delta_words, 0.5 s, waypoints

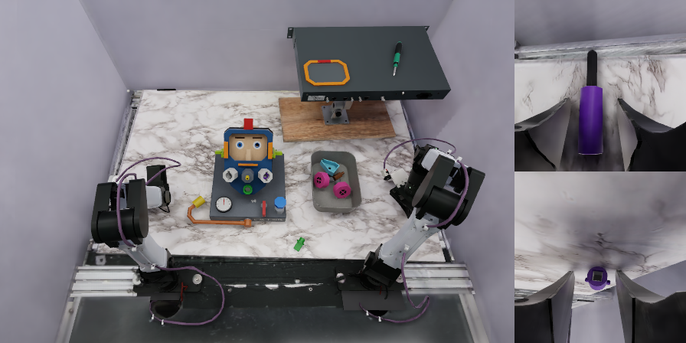R 534 939 373, 11 97 -23, 87 1 49, 44. L -441 937 396, -93 37 6, 6 0 100, 50. Camera 956, 0 87 49, 100 -1 0

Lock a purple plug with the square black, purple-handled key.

R right 0 close 37 L right 1 down 1 near 1 tipnear 1 tipright 1 close 41
